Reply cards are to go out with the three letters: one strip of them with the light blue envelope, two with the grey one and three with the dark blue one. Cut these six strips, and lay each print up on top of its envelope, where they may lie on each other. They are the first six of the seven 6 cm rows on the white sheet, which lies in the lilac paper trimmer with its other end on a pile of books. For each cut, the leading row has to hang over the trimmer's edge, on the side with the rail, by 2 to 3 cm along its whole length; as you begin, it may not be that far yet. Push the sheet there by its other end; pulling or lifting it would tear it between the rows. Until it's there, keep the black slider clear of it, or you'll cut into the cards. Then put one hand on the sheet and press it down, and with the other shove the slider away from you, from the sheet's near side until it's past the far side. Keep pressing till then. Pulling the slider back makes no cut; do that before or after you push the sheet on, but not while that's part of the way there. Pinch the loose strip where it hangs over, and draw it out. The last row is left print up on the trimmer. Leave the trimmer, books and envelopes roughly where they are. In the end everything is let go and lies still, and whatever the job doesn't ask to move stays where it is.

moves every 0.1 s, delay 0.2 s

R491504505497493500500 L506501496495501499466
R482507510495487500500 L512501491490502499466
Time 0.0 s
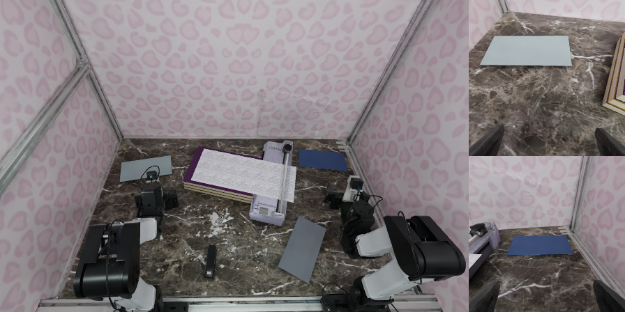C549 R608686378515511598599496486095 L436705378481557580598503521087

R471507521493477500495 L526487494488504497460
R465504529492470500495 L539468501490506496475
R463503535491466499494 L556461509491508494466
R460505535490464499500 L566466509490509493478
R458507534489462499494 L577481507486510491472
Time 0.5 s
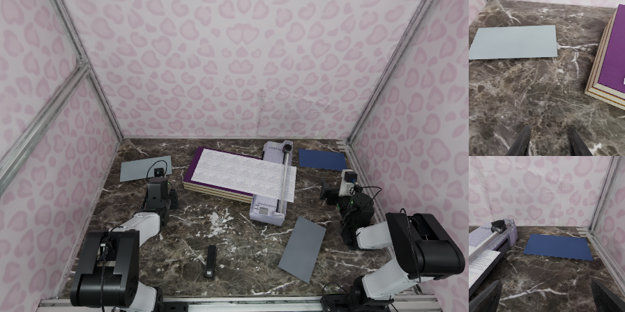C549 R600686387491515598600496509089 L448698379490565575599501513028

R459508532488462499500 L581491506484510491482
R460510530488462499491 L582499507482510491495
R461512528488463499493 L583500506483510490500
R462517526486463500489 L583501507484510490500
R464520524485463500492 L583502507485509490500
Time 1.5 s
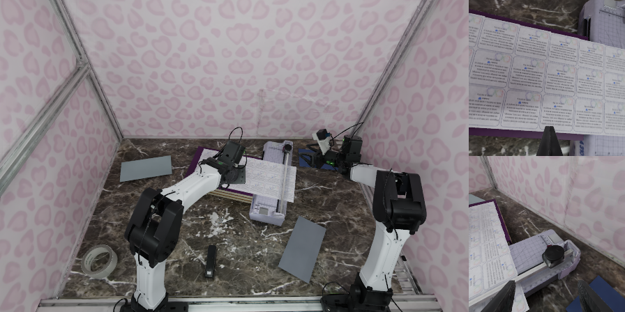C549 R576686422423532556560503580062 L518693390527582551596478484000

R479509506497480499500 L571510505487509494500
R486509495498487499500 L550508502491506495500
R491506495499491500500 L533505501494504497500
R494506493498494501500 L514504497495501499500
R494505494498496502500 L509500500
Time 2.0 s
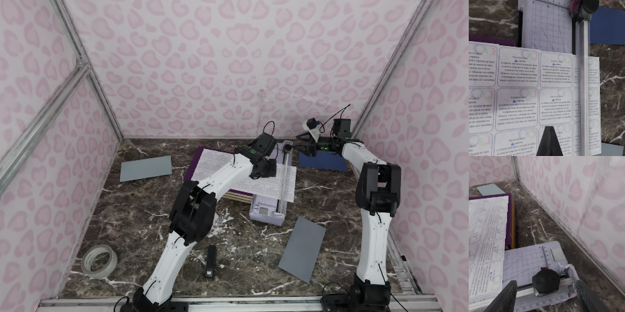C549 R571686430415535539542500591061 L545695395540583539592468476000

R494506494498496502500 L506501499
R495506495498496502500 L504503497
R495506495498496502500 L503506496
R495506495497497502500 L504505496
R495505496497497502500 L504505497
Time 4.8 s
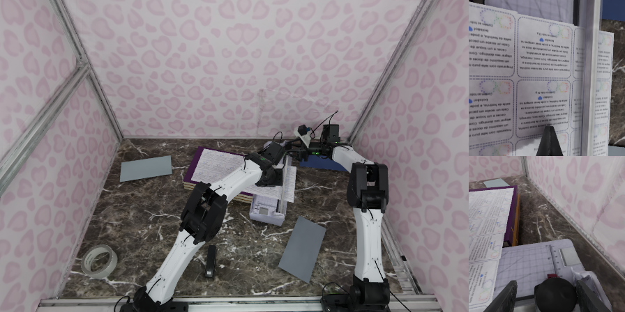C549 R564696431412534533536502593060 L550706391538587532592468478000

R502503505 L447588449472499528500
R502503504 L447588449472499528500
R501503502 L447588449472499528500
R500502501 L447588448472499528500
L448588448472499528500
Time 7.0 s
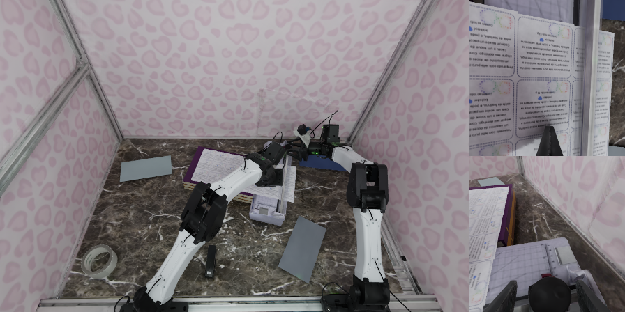C549 R564697433413535536538502592054 L550706391538587532592468478000

R500499500501499500485 L439598439468499531500
R499498499501499500495 L439598439468499532500
R498496495503500500495 L440596440469499531500
R497494491505500500495 L440596440469499531500
R492493471506500500505 L440596440469499531500
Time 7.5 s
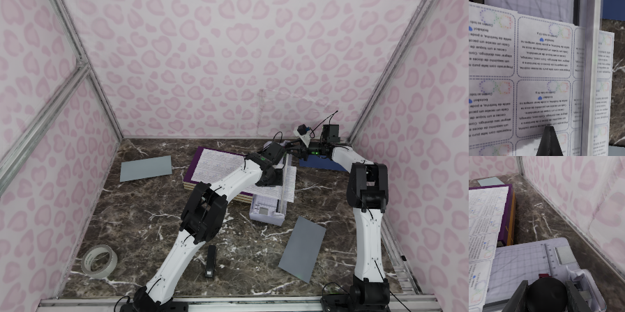C549 R564697432413534536538501592038 L550706391538587532592468478000

R489491455506500499500 L440596440469499531500
R485492437506501498500 L440597440468499531500
R483492429505501498500 L440597440469499531500
R482492424505501498500 L440596440469499531500
R483492425505501498500 L440596440469499531500
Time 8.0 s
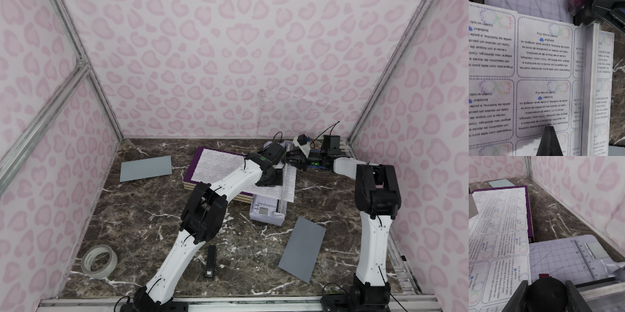C549 R560697412413533536538501592038 L550706391538587532592468478000

R483493425504502498500 L440596440469499531500
R483494424504502498500 L440596440469499531500
R484495429503502499500 L440596440469499531500
R486496434502502499500 L440596440469499531500
R490496449501501499500 L440596440469499531500
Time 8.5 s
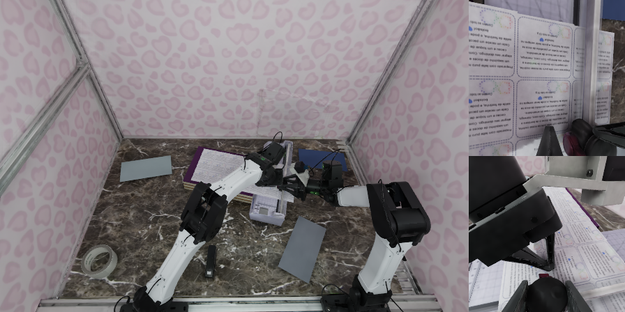C549 R551697376413534535538501593038 L550706391538587532592468478000

R492497460 L440596440469499531500
R496498476500501500500 L440596440469499531500
R498498484499500500500 L440596440469499531500
R500498492 L440596440469499531500
R500498494 L440596440469499531500
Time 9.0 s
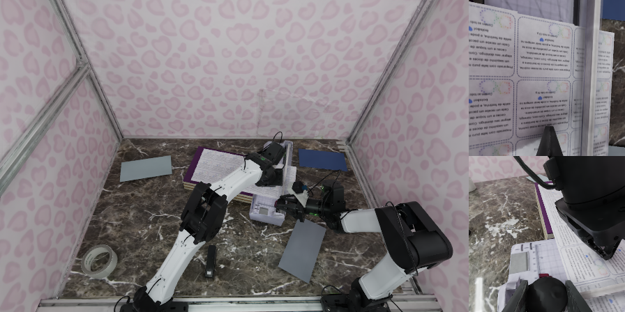C549 R548697363413534535538501593038 L550706391538587532592468478000

R500498494 L440596440469499531500
R500498494 L440596440469499531500
R500498494 L440596440469499531500
R500498494 L440596440469499531500
R500498495 L440596440469499531500
R501498497 L440596440469499531500
R501498499 L440596440469499531500
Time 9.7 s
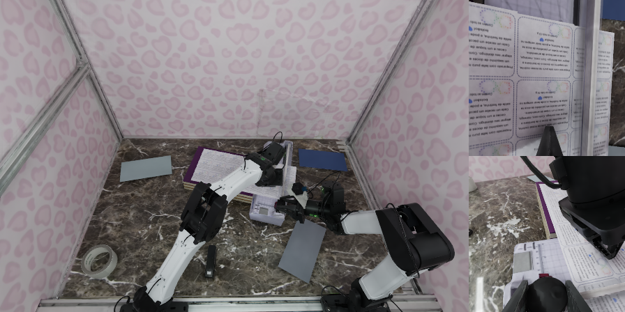C549 R548697362413535535538501593038 L550706391538587532592468478000

R501498500 L440596440469499531500
R501498500 L440596440469499531500
R501498500 L440596440469499531500
L440596440469499531500
L440596440469499531500
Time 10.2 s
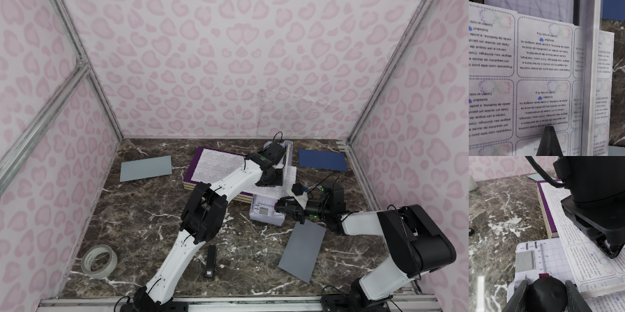C549 R548697361413535535538501593038 L551706391538587532592468478000

R501500505499499501500 L439596440469499531500
R503501510498499501500 L439596440469499531500
R507501529497498501500 L440596440469499531500
R511502549496498501500 L439596440468499531500
R516503569496499501500 L439596440468499531500
R517504576496500501500 L439596440468499531500
R518504579496500501500 L440597440468499531500
R518505580495500501500 L440596440468499531500
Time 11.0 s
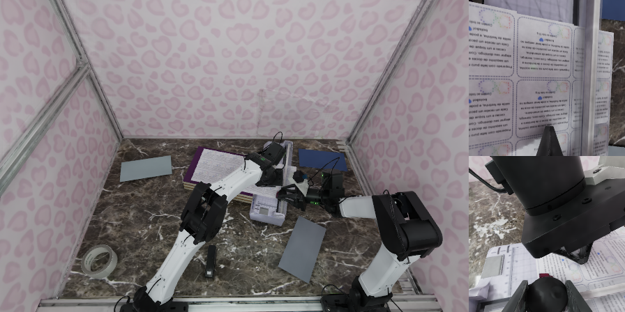C549 R552697380413536533536503593038 L551706391538587532592468478000

R518506580495500501500 L440597439468499532500
R518506579495501501500 L440598439468499532500
R516505574497501501500 L439599439468499532500
R515505571498501501500 L438599439468499532500
R511503554500501500500 L438599439468499532500
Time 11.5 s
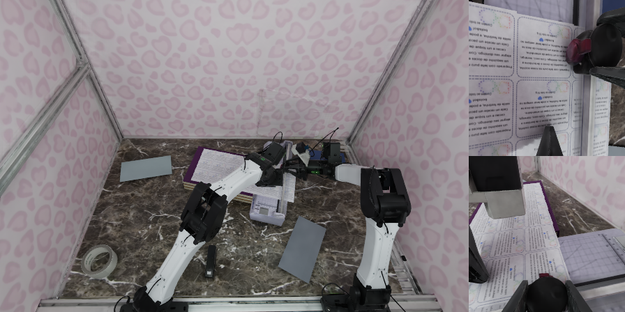C549 R560697413413535533537504593038 L551706391538587532592468478000

R507502540502501500500 L439597440468499532500
R502500519505501499500 L439596440468499531500
R499497510507501499500 L439597440468499532500
R494494485509501499500 L439599439468499532500
R489492463511502499500 L439598439468499532500
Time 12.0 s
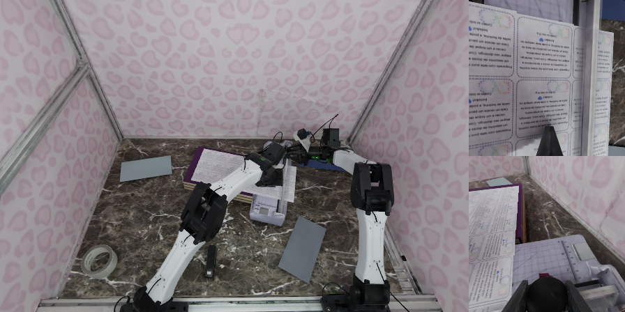C549 R563697426412535533537504593038 L551706391538587532592468478000

R484493436510503498500 L438599439468499532500
R482492425510503498500 L439598440468499532500
R481493420509503498500 L439597440468499532500
R481493420509504498500 L439597440468499532500
R481494421508504498500 L438599439468499532500
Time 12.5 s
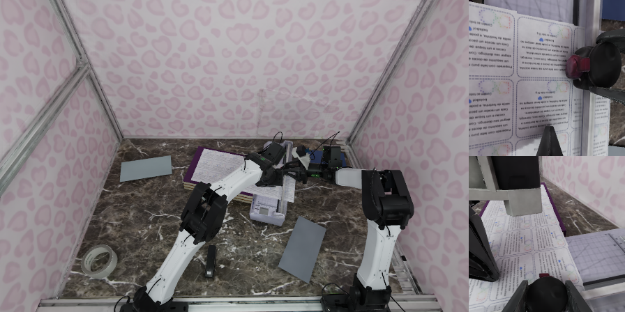C549 R556697395412534533537504593038 L551706391538587532592468478000

R482495421507504499500 L438599439468499532500
R487497441505503499500 L439598439468499532500
R491498459503502499500 L439596441469499531500
R496499486502501500523 L439596441469499531500
R500500499500501500523 L439596441469499531500
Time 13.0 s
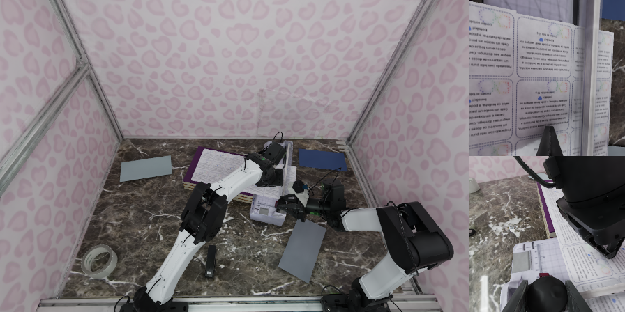C549 R548697359412535532536504593042 L551706390538587532592468478000

R508494507499500501514 L440596440469499531500
R514488509499499501500 L440596440469499531500
R523480515495500506500 L439596440469499531500
R528474520492501511500 L439596441469499531500
R530481529481503519492 L439596440469499531500
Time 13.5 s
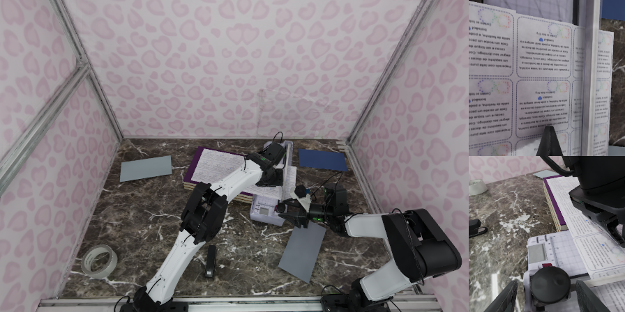C549 R551696358411535530536512592060 L551706390538587532592468478000

R530491535470505525492 L440596440468499531500
R531501541461506529492 L440596440468499531500
R532504544458508531500 L439596440468499532500
R532499547459509531494 L439598439468499532500
R533497548460509531500 L439599439468499532500
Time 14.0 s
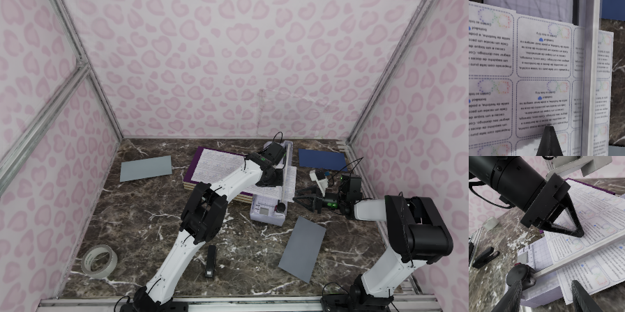C549 R565694371407519530535557574049 L551706390538587532592468478000

R528501549459510530500 L438599439468499532500
R524506549458511529500 L439598440468499532500
R510512547460510526489 L439597440468499532500
R501518546462510523489 L439597440468499532500
R488515537473508516490 L438599439468499532500
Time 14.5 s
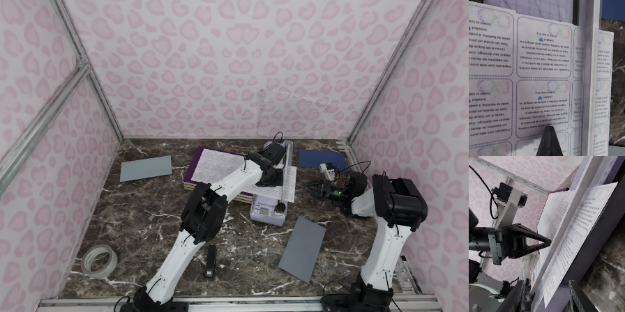C549 R575701388407503536510598519038 L551706390538587532592468478000

R478509527484507510495 L438599439468499532500
R477502517494505505500 L438598440468499532500
R482502514500504502500 L439596441469499531500
R494504513502505501500 L439597440469499531500
R500505513504506500500 L439597440469499531500
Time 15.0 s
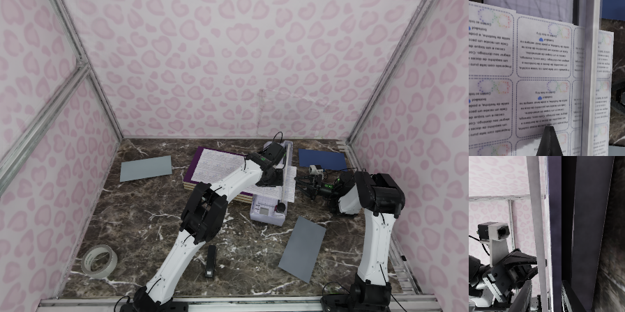C549 R567704393406501535499600495031 L551706390538587532592468478000

R502505513505506500500 L440596440469499531500
R503505512506506499500 L439596440468499531500
R503504512506506499500 L439596440468499532500
R503504512506506499500 L439596440468499531500
R502503510505505499500 L439598439468499532500
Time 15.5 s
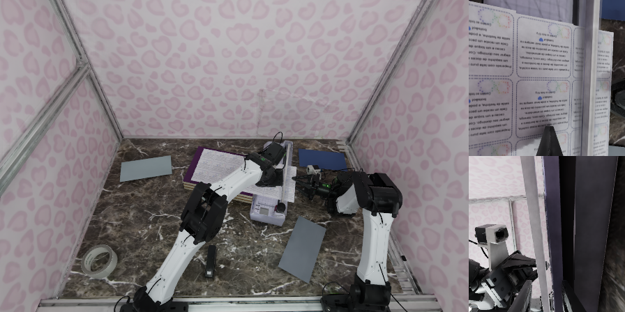C549 R567704394407501537499600494031 L551706390538587532592468478000

R502501507504503499500 L439599439468499532500
R501499503504502499500 L439597440468499532500
R500499501503501499500 L439598440468499532500
L438599439468499532500
L439599439468499532500
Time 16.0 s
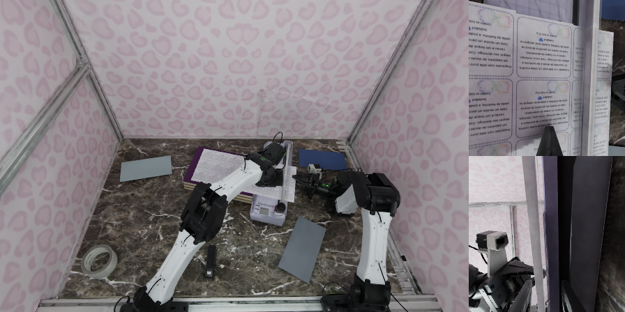C549 R567704397409500541499600499031 L551706390538587532592468478000

R499501498 L438598440468499532500
R499501498 L439596441468499531500
R499502498 L439598440468499532500
R499502498 L439599439468499532500
R499501498 L439599439468499532500
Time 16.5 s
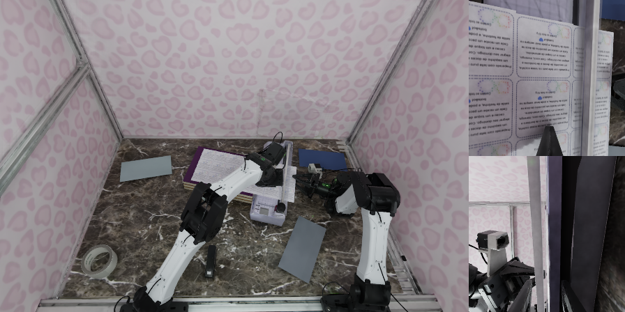C549 R567705396409500541500600499031 L551706390538587532592468478000

R499501499 L438599439468499532500
R499501499 L439598440468499532500
L439597440468499532500
L439597440468499532500
L438599439468499532500
L438599440468499532500
L438598440468499532500
L439596440469499531500
R500500500500499500470 L439598439468499532500
R500501500500500500470 L440596440469499531500
R502501500500500500489 L439596440469499531500
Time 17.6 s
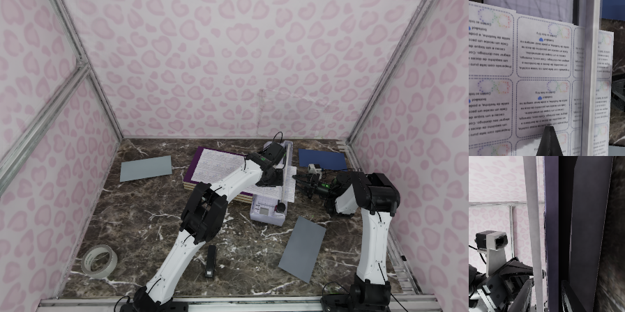C549 R567705396409500541500600499006 L551706390538587532592468478000

R504502500 L439596441469499531500
R515502498 L439596441469499531500
R525502496 L439596440468499531500
R538500493497501501500 L458572458477499523500
R548497492497503500500 L476547476486499514500
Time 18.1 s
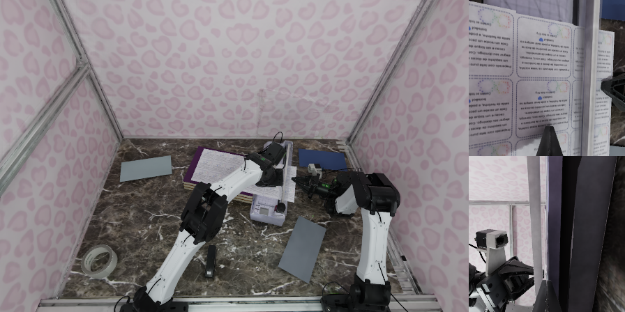C549 R569705396408500540500600501001 L551706390538587532592468478000

R550487498494510499500 L485531484491500509500
R548477504490516497500 L493514494496500504500
R542461520488525495500 L497506498498500502500
R539453534486533493500 L500498501500500500500
R539466543481540493500 L504488505503500497500
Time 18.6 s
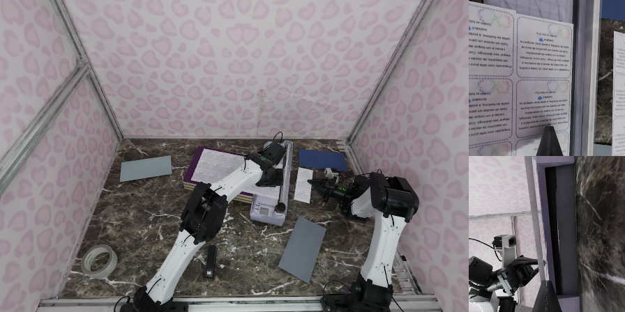C549 R586701396415506552501600491001 L551706390538587532592468478000

R541483545476544493500 L507477510507500494500
R543499548473547492500 L499471512507500496500
R543503549473548490500 L491465513506500498500
R546503548475548487500 L469467518506500502500
R550502546477549484500 L450472521505500506500
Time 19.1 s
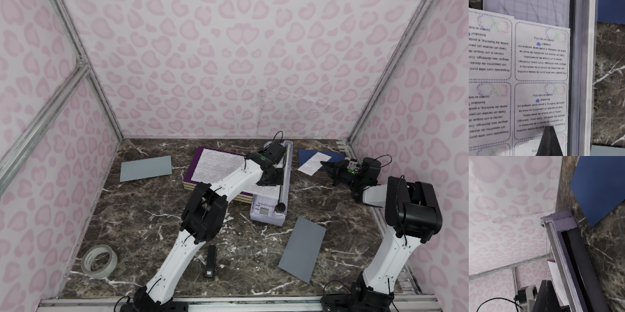C549 R598692413451530582502594466001 L552704391539586533592467477000

R553504543479549482500 L422479526504499512500
R553511539480548480500 L405481529504499515500
R547530528481542483500 L395481529504500518500
R542543516482536485500 L392481528505501520500
R533546504488526490500 L394483526504502521500
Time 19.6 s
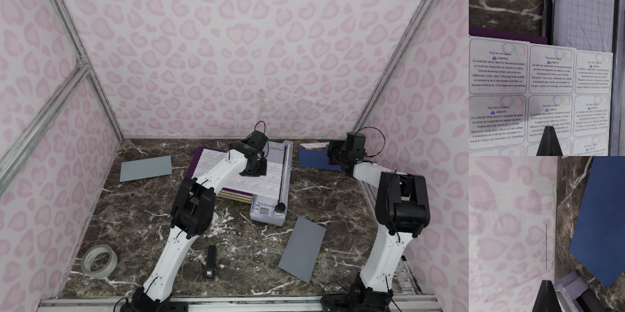C549 R610691433504553585499585447001 L526702403529589535595478479000

R525539501495517494500 L397484523504503522500
R518526500499511497500 L410485519503504517500
R512516501501507498500 L421483519504504511500
R509507502502505499500 L444485514504504507500
R508504502502505500500 L462489509503504504500
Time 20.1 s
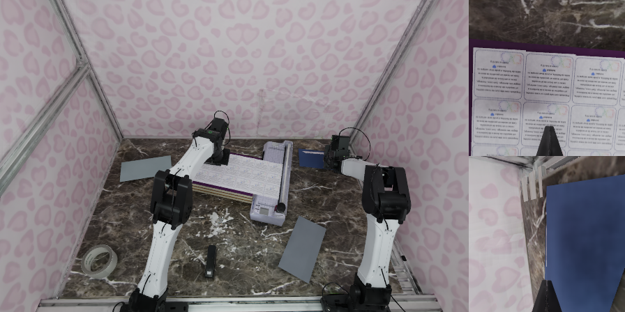C549 R617708433524563574496577436001 L485702414509593537598498481000

R507502502502504500500 L481489504502504503500
R507501502502504500500 L492489502502504502500
R506501502502504500500 L496490501502503501500
R506501502502504500500 L496492500
R506501502502504500500 L497493500
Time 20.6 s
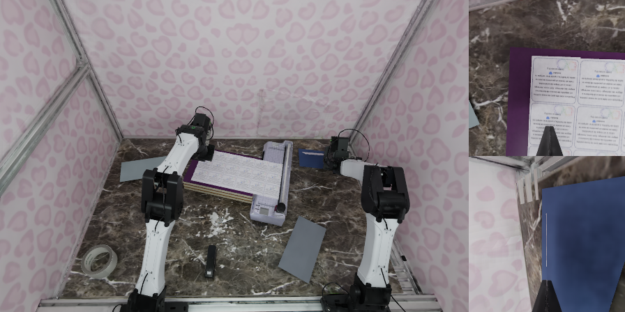C549 R617709433524563574496577436001 L478701417507592538598501479000

R505501501502503500500 L497494499
R504500501 L497493499
R503499501 L498494499
L499494499
L499494499
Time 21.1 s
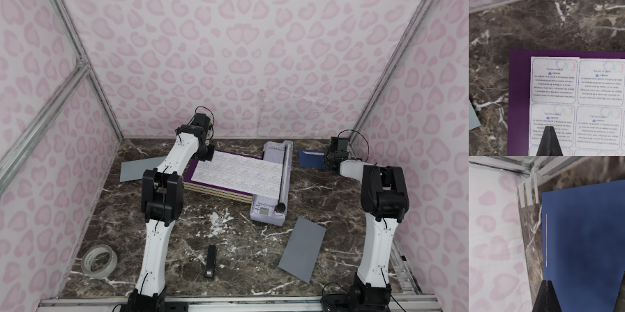C549 R618709434526561575494578438001 L478701417508592538597501478000

L499494499
L499494499
L499494499
L499495499
L499496499
hold
